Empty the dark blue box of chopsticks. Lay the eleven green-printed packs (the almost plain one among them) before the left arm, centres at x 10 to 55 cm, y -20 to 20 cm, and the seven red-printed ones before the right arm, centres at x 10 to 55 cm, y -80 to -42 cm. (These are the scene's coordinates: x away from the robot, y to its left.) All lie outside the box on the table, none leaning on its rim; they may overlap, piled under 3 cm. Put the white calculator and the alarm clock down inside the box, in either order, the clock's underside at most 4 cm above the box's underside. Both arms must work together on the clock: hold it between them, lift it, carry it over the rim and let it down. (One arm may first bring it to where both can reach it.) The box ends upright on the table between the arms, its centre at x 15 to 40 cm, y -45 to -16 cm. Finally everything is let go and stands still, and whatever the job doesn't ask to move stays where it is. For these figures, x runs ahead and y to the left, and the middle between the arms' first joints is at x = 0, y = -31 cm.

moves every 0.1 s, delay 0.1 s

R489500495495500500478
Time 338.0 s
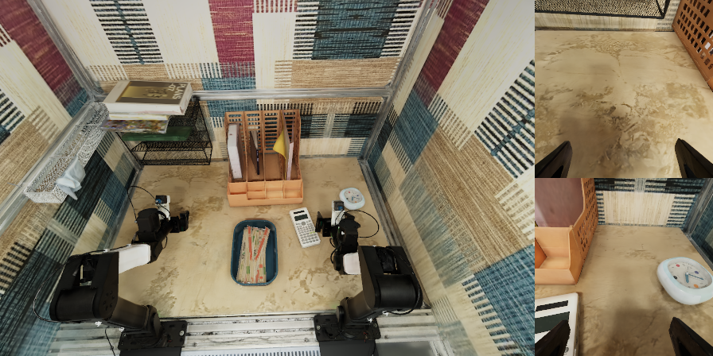C551 R559708375498535594600497503092 L405709376505552585600495497092

R478499489490500500478
R469497485487500500489
R469495485485502500500
R473500485482505500500
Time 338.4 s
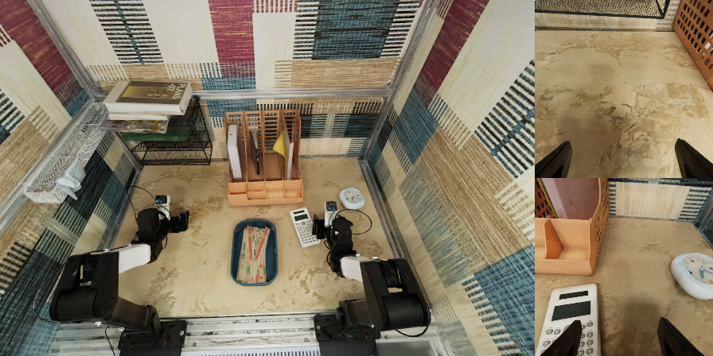C551 R549706371494542590600497508070 L405709376505552585600495497092

R476505482480506500500
R477507480479507499500
R478506479479507499500
R477503479480507499500
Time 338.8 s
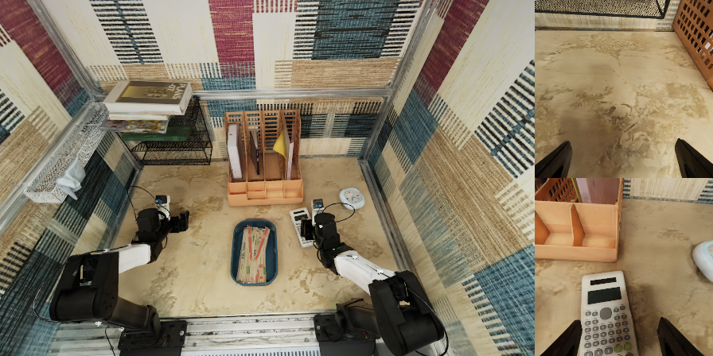C551 R538707366494559581600498509070 L405709376505552585600495497092

R477501479481507499500
R477501478481507499500
R477503478481506498500
R477504477480506498500
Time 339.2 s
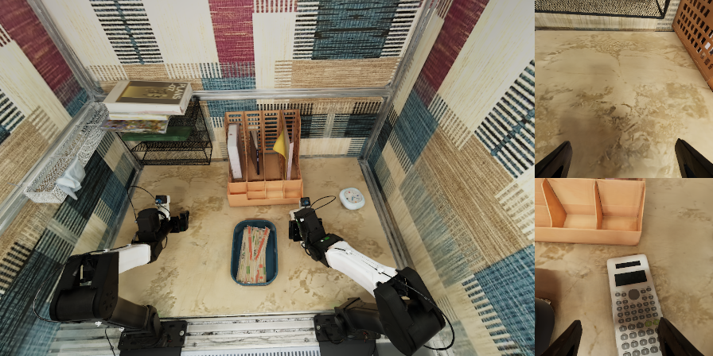C551 R527705361495571570600499508070 L405709376505552585600495497092

R477504477481506498500
R477502478481506498500
R476501477481506497500
R476500477481506497500
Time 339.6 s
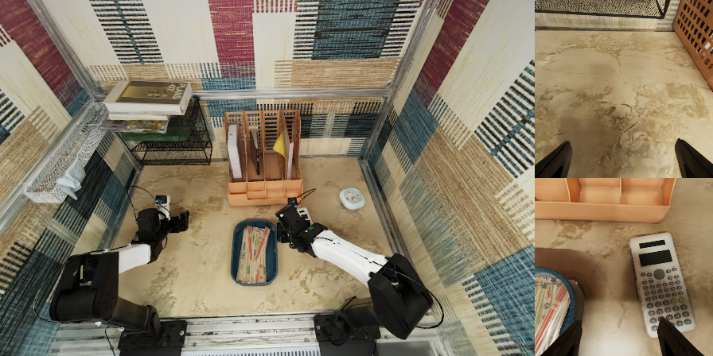C551 R518706356496581558600500507070 L405709376505552585600495497092

R475500476481505498500
R475501475481505498500
R475501474480504498500
R473501473480503498500
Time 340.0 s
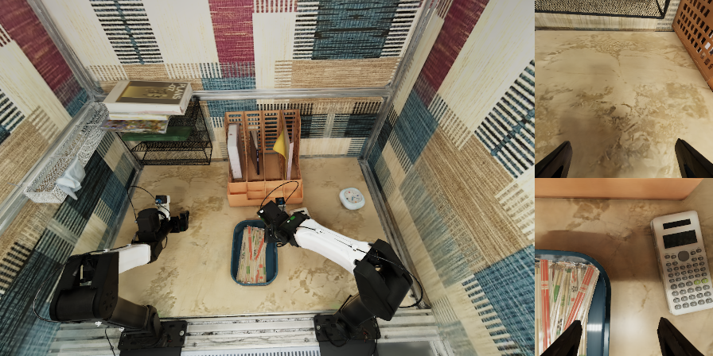C551 R506705351498591542600500505070 L405709376505552585600495497092

R473500473480503498500
R484501478485503498500
R487501479486503498500
R489500479486503497500
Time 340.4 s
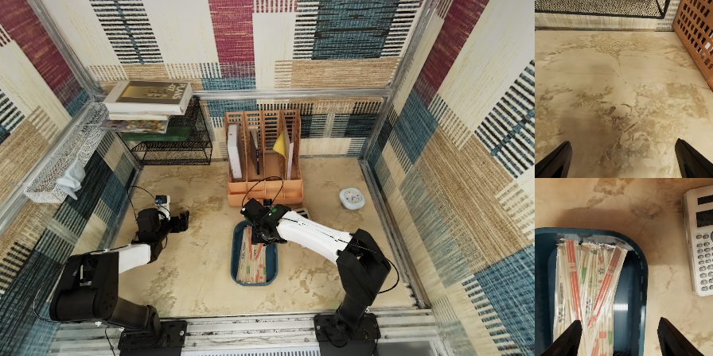C551 R498705347498595530600501504070 L405709376505552585600495497092

R484499481487502498500
R488499485490501498500
R493500485490501497500
R495500487491502497500
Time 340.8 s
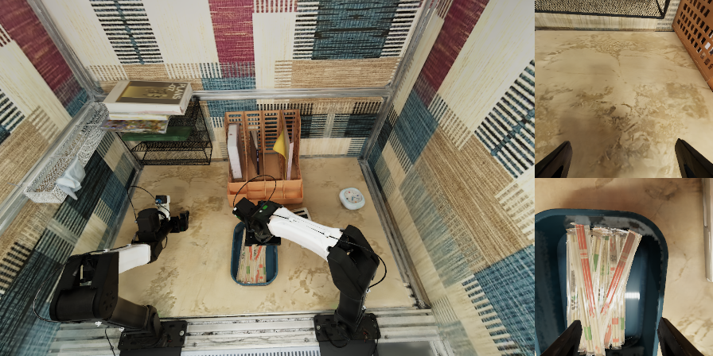C551 R493705343499598520600501503070 L405709376505552585600495497092

R493499488492501497500
R493500487492501498500
R494499487493501498500
R494499488493501498500
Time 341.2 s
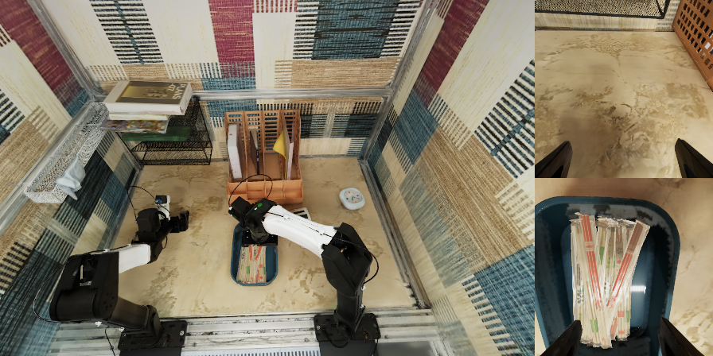C551 R490704342499599516600501503070 L405709376505552585600495497092

R494499489493501497500
R496499491494501497500
R499500492495501497500
R502500492496501497500
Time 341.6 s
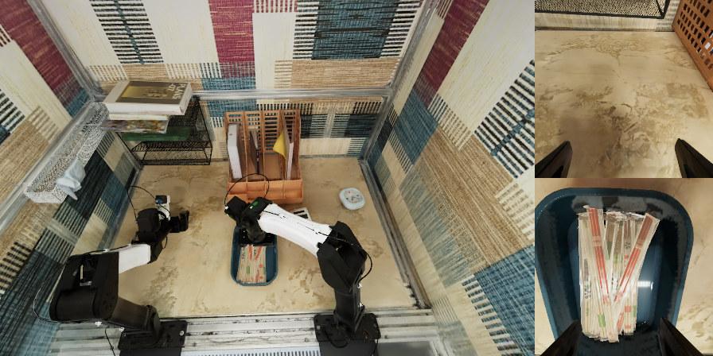C551 R488704341499599512600501502070 L405709376505552585600495497092

R502500493497500497500
R501500494498500498500
R501499494498500498500
R501500495
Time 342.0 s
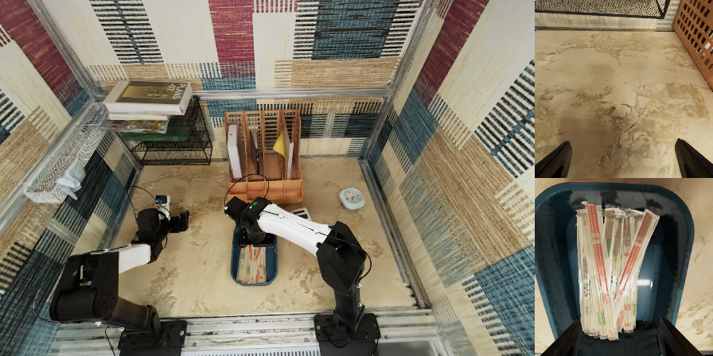C551 R488704340499599511600501502070 L405709376505552585600495497092

R501500497
hold
hold
hold
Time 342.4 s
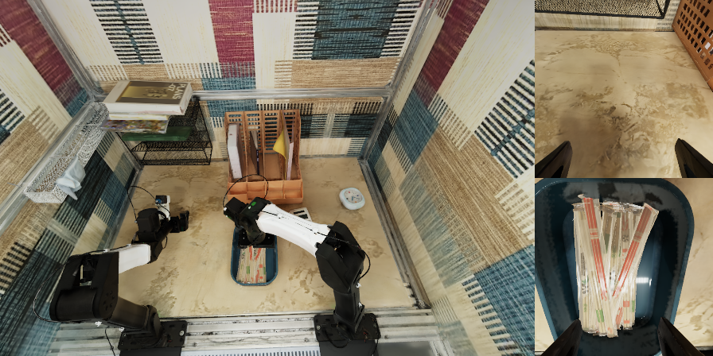C551 R488704339501600510600499502070 L405709376505552585600495497092

hold
hold
R491503499502498500460
R482507497504495500460
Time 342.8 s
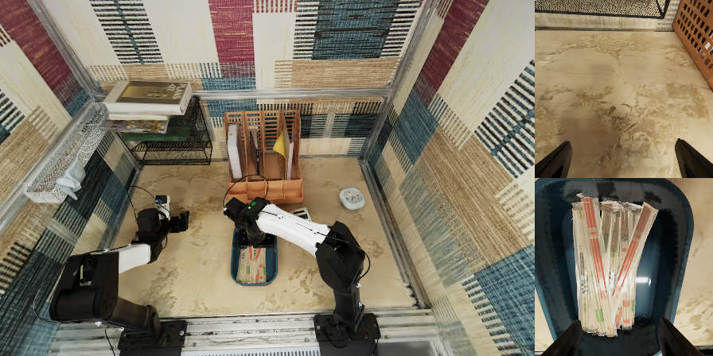C551 R488704339501600509600499502061 L405709376505552585600495497092

R478514496506494500479
R479519499508494500500
R486522504507497501500
R494524506505499500500
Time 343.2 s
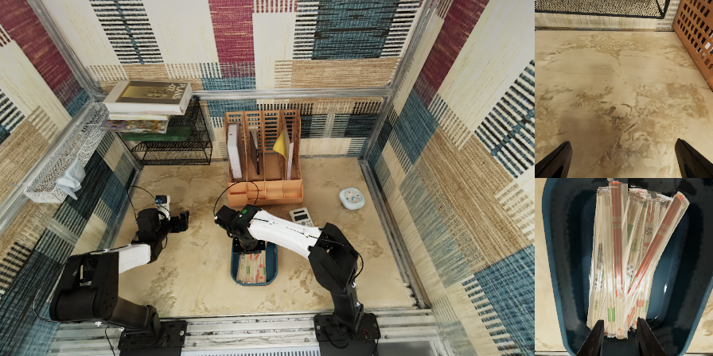C551 R481708335500599512600499509030 L405709376505552585600495497092

R499524507504501499500
R500517506504501500500
R501515506504501500500
R501513505503500500500
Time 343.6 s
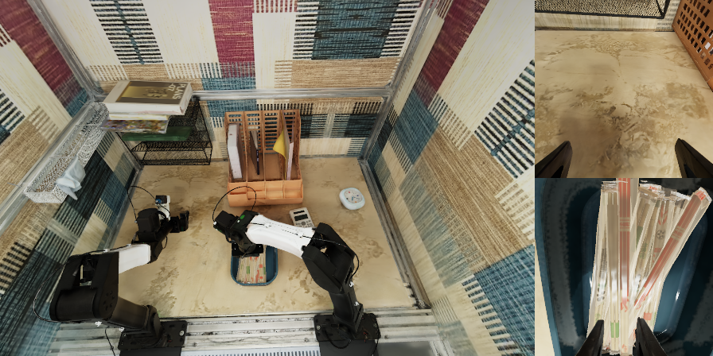C551 R480713336499599513600499509030 L405709376505552585600495497092

R502513504
R502515504
R503516503
R503516503
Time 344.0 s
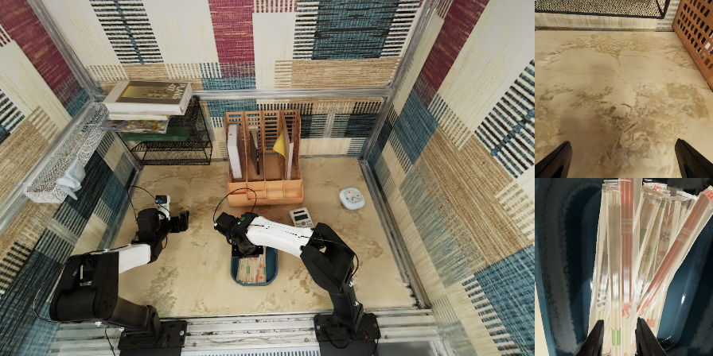C551 R480716336499599514600500509030 L405709376505552585600495497092

R504513503
R504509503
R504507503
R504506503
